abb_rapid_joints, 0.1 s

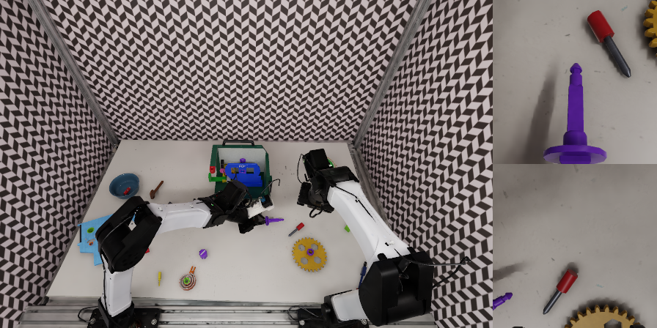R joints 12 82 72 -61 9 28, 309 -267 171, 32 -10 -94, -31 -95 -1, 55. L joints -47 115 70 -2 23 22, 299 -106 65, 15 -73 -67, -98 -21 2, 9. Camera -109 -52 870, 64 0 -77, 0 -100 0
T_ROB_R: MoveAbsJ [11.5,81.7,71.6,-61.3,9.1,28.2], vmax, fine, tool0;
T_ROB_R: g_MoveTo 54.5;
T_ROB_L: MoveAbsJ [-46.5,114.5,70.0,-1.8,22.9,21.5], vmax, fine, tool0;
T_ROB_L: g_MoveTo 8.8;

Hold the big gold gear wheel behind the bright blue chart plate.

T_ROB_R: MoveAbsJ [6.9,88.4,76.7,-71.8,1.8,27.8], vmax, fine, tool0;
T_ROB_R: g_MoveTo 55.7;
T_ROB_L: MoveAbsJ [-46.5,114.7,69.7,-1.0,22.4,21.2], vmax, fine, tool0;
T_ROB_L: g_MoveTo 0.0;
